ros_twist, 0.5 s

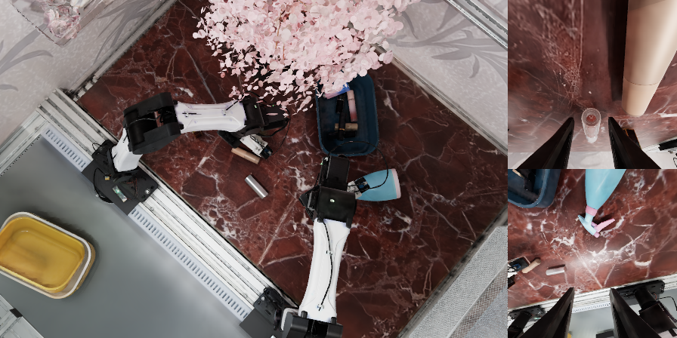R 253 -162 187, 4 -1 -100, -30 -96 0, 50. L 290 158 21, -2 26 -96, -100 -4 1, 47. Camera 83 -92 1336, 12 10 -99, 67 -74 1

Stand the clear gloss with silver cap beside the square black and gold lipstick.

right_twist: {linear: {x: 0.000, y: 0.000, z: 0.000}, angular: {x: 0.00, y: 0.00, z: 0.00}}
right_gripper: {position: 0.050}
left_twist: {linear: {x: -0.001, y: 0.001, z: -0.001}, angular: {x: 0.00, y: 0.00, z: 0.00}}
left_gripper: {position: 0.003}
